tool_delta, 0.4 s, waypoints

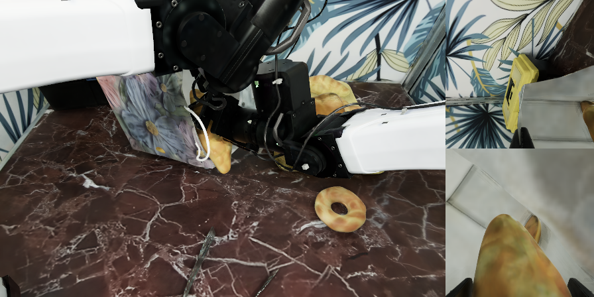R -23 339 383, -66 40 64, 67 69 26, 80. L -35 204 412, -24 33 91, 32 92 -25, 2. Camera 511, 1 74 67, 100 -1 0

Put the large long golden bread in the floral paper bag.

R500501500500499499511 L499499500501499500498
